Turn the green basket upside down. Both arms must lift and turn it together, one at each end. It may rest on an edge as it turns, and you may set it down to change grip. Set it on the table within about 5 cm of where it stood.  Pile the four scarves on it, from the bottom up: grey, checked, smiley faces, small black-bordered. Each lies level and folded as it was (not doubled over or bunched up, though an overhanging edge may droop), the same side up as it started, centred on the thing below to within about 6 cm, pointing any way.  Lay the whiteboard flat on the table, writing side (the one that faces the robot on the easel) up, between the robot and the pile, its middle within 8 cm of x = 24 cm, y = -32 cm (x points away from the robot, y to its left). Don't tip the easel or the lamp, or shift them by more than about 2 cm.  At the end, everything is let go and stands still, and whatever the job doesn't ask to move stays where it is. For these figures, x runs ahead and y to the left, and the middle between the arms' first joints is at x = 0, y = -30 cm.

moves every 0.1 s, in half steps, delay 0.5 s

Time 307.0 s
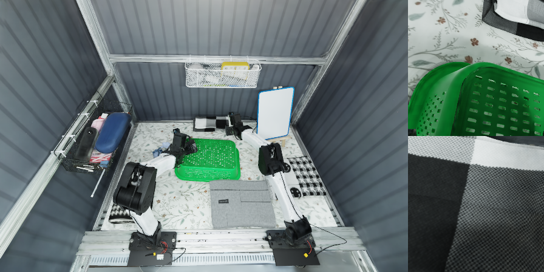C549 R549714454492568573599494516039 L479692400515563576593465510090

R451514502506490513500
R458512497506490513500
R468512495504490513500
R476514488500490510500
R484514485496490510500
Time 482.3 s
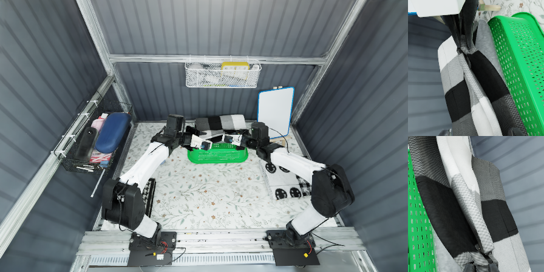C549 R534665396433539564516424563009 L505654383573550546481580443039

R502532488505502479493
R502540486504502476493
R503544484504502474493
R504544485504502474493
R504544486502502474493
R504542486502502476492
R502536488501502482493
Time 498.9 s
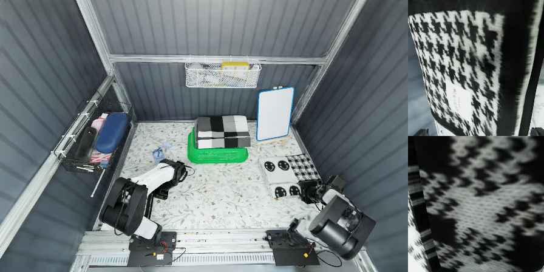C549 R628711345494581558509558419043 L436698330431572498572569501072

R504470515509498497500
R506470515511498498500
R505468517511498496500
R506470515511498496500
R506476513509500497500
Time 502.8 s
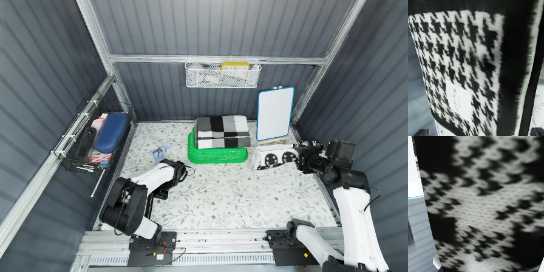C549 R599648358487560579508580440042 L436698330431572498572569501072

R475422541532516505500
R471420542531512507500
R461418542533510509500
R444414546533506509500
R458422538531506509500
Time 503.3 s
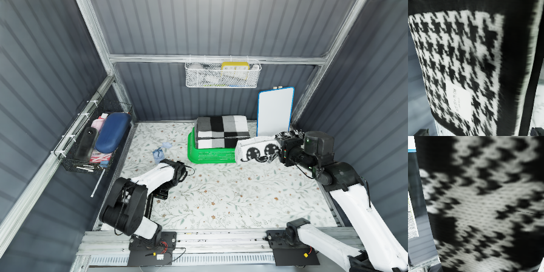C549 R578637361479551583513586451042 L436698330431572498572569501072

R461422542531508511500
R460422546531510511500
R443418554531508511500
R459426544528508513500
R460428546528510513500
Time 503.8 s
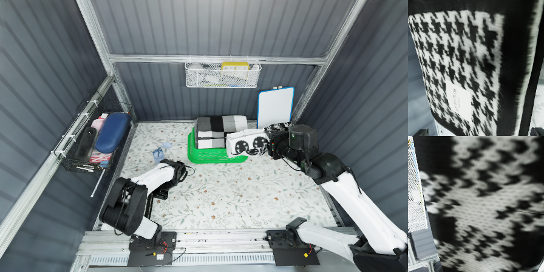C549 R565632368476546586514589457042 L436698330431572498572569501072

R462428551528512513500
R450424561530510513500
R444432570530510513500
R446436572528510515500
R452436571528512513500
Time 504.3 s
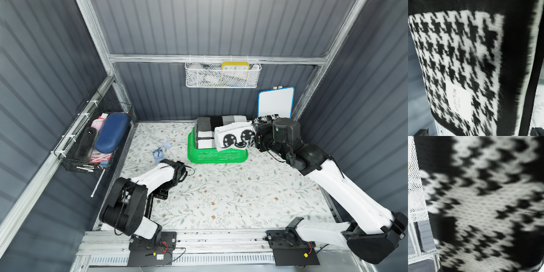C549 R555629374474542587515591461042 L436698330431572498572569501072

R458438576528512513500
R459440579528512513500
R465444578528512513500
R471452580528514513500
R478456586527514510500
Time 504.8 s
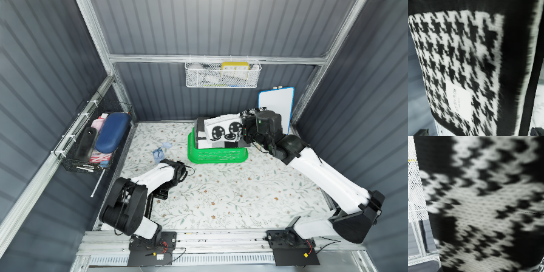C549 R543628385474538589514593465042 L436698330431572498572569501072

R486458587527514510500
R492458590527514508500
R500460587527516508500
R506456580527516508500
R509454568525514508500
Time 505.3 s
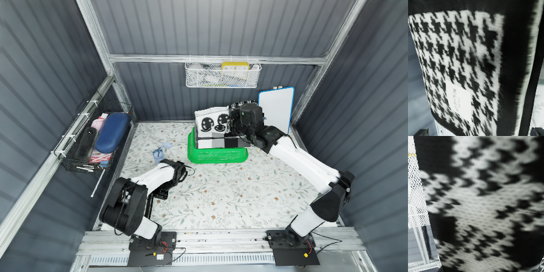C549 R532629398475534591512594468042 L436698330431572498572569501072

R513452557525512508500
R515448549525512508500
R515446543525512508500
R513444534523510508500
R513446530523510508500
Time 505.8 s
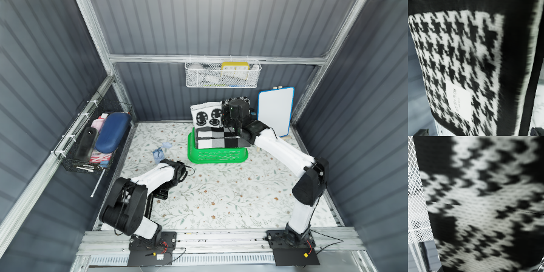C549 R526635414478531592510595470042 L436698330431572497572569501072

R516448529521510507500
R517450531521510505500
R517452533521510505500
R517454531521510505500
R516452527521510505500
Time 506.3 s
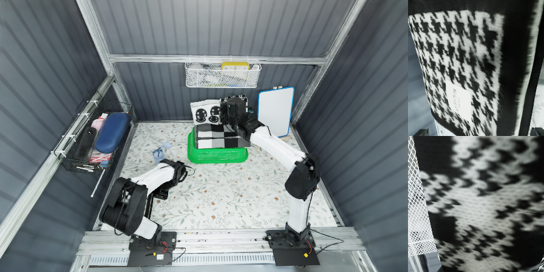C549 R526636420479530593509595472042 L436698330431572497572569501072

R517448521519508505500
R516442517521508507500
R516442515521508507500
R516444515519508505500
R516446515519508505500
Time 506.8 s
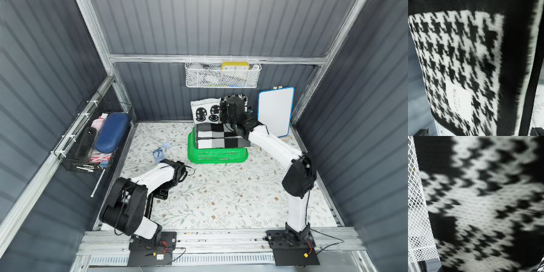C549 R526638423480529594509596472042 L436698330431572497572569501072

R514448512519508505500
R513460510515506506500
R507474505510504504500
R502486502506502503500
R498492500
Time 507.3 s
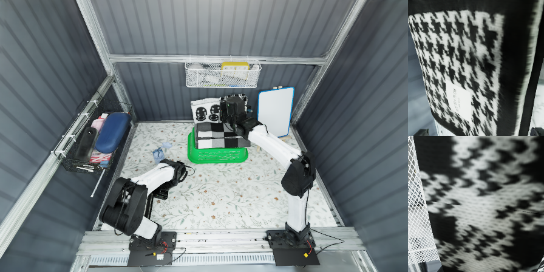C549 R526636424481527594508596474042 L436698330431572497572569501072

R498496498
R496500497
R496502497
R496502497
hold
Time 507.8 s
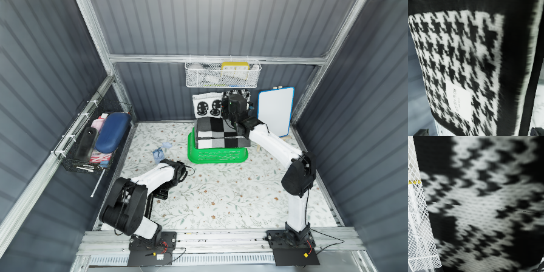C549 R528631426484520597506598481042 L436698330431572497572569501072

R499506508
R499510516
R498514528498502500500
R498524536
R498534538
R499540534494502497500
R498536528
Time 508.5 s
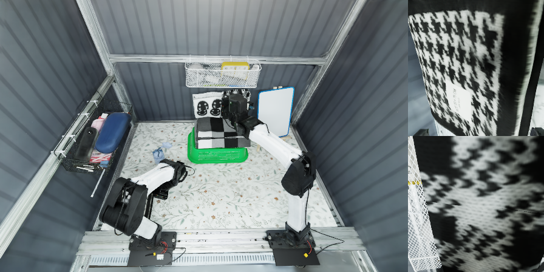C549 R528630426484519597505598482042 L436698330431572497572569501072

R494528523
R496520515
R496512510
R498520502494498499500
R498530500492498499500
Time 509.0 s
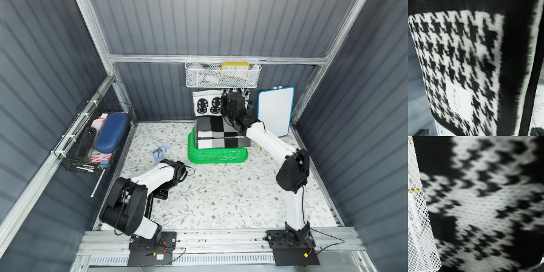C549 R528632432486518597504598482042 L436698330431572497572569501072

R500552488484498497500
R503572478476500496500
R508586453462498494500
R514576427455498493500
R517546432464500494500
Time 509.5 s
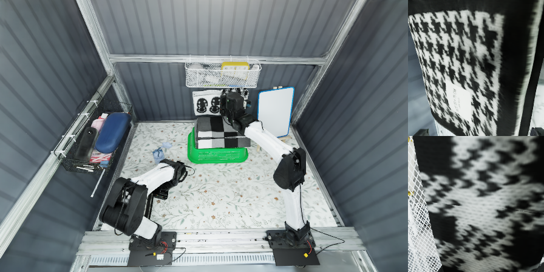C549 R528633434486518597504598482042 L436698330431572497572569501072

R517550418459498493500
R513566407455496491500
R513590395445496489500
R514600389441496489500
R510588410451496490500
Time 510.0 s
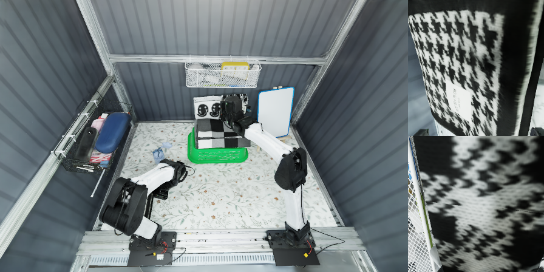C549 R529642431487529595505596471042 L436698330431572497572569501072

R512588411451498488500
R514590409449498488500
R515578419457498489500
R515580419455498489500
R515580421457498489500
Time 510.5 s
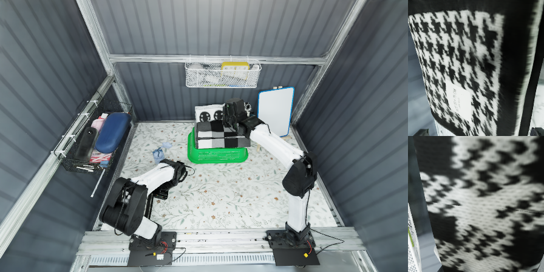C549 R531647417487548587508588453042 L436698330431572497572569501072

R514576423457498489500
R514576427459498489500
R513572431461498490500
R512568435465498490500
R512566439467498489500
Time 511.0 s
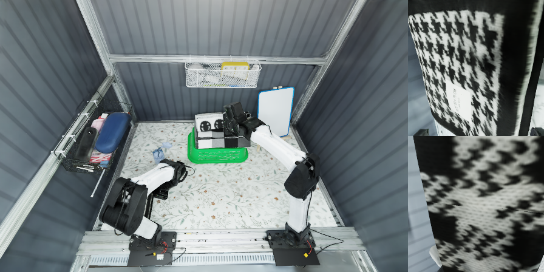C549 R532655410488562578510579439042 L436698330431572497572569501072

R511564441467498489500
R511564443467498489500
R511566443468498487500
R511568445468498487500
R510566447470498487500
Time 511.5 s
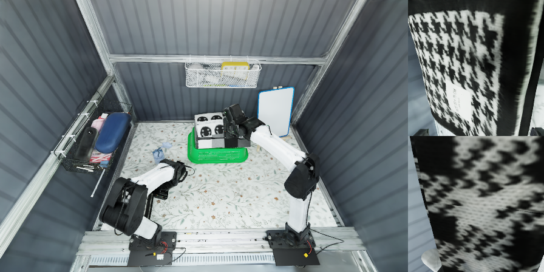C549 R533660406488569572510573432042 L436698330431572497572569501072

R512564449472498487500
R512562451472498487500
R512562451472498485500
R512562451474498486500
R511560453474498486500
